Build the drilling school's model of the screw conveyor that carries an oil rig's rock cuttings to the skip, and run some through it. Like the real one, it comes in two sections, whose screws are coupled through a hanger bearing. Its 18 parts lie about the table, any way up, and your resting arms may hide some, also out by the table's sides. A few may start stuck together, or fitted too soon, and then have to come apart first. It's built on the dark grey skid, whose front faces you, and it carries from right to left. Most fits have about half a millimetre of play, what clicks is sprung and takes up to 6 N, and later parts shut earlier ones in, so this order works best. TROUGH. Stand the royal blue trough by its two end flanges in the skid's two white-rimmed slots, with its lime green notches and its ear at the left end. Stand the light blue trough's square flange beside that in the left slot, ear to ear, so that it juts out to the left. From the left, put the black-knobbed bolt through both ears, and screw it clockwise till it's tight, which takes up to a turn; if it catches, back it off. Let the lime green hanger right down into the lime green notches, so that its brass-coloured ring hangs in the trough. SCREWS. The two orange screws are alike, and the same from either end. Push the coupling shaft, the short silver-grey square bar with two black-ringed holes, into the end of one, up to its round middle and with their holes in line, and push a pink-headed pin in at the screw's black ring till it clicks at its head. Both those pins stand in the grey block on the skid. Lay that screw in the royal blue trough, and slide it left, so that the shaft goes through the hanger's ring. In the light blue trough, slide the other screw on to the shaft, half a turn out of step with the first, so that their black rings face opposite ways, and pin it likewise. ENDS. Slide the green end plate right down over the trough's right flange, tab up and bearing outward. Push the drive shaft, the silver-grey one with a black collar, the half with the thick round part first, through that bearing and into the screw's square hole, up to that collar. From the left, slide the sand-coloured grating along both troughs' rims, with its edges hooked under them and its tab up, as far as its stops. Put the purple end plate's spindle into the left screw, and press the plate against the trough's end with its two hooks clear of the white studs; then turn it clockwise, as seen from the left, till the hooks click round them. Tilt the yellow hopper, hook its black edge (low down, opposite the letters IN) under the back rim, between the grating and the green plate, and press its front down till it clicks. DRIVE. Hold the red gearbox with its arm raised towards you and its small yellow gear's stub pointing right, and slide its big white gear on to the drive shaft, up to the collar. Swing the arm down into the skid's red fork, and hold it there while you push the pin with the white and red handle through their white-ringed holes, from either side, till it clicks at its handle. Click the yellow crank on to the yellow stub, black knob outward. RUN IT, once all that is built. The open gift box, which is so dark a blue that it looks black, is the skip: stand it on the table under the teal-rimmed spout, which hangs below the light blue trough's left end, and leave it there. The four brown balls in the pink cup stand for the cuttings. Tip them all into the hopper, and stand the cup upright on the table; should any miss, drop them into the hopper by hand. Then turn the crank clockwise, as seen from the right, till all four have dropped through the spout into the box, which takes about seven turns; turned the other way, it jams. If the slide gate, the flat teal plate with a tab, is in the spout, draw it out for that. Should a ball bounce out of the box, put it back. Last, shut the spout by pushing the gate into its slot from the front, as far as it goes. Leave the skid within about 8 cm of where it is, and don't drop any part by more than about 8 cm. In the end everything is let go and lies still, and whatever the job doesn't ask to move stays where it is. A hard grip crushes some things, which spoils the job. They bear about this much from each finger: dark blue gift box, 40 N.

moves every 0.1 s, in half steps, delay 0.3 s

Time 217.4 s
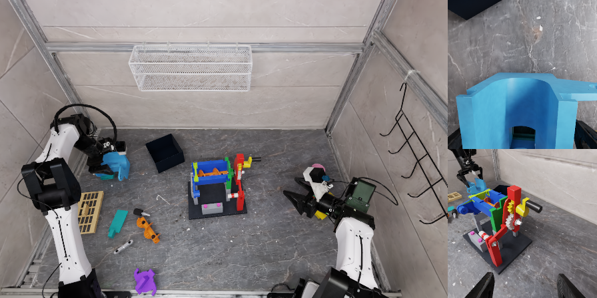C550 R552666351429524566568501573060 L390704400530595512512509401093

L504480506506500502500
L499484502
L497492501
hold
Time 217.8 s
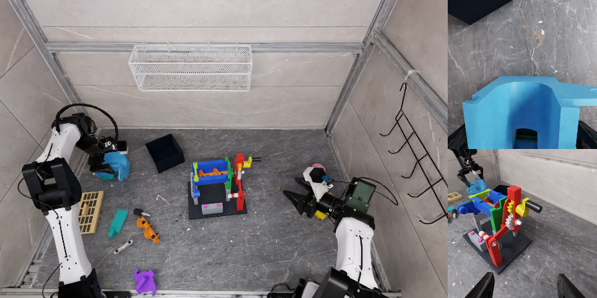C550 R552666351429524566568501573060 L391703401530594514511511401093

hold
hold
L498502499500500500460
L498502499500500500460
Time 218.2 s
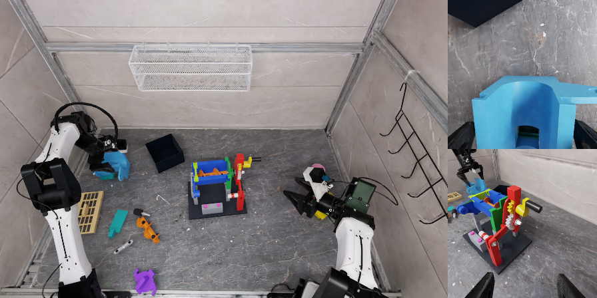C550 R552666351429524566568501573060 L391701401530594515511512401093

L498502499500500500460
L498502499500500500460
L498502499500500500460
hold
